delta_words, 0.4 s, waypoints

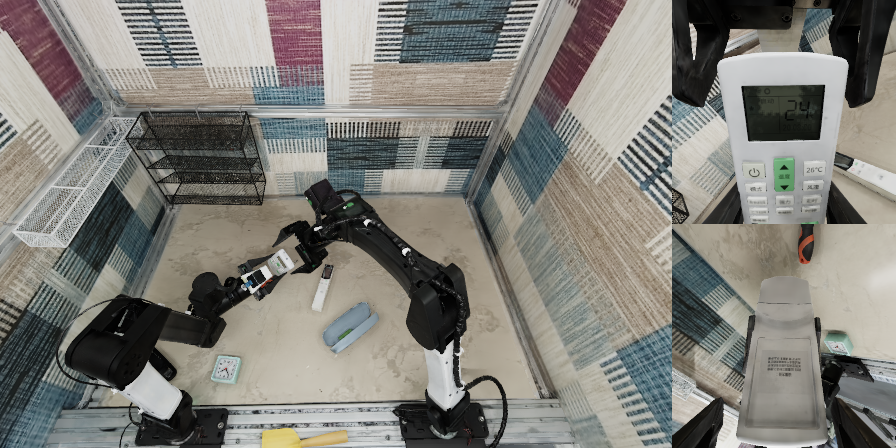R -129 656 435, -75 66 -8, 55 54 -64, 76. L -167 721 451, 77 1 63, 53 53 -66, 54. Camera 890, -1 77 64, 100 1 0

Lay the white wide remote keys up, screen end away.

R right 48 up 21 near 2 tipnear 1 tipright 1 open 1 L up 3 tipaway 0 close 12
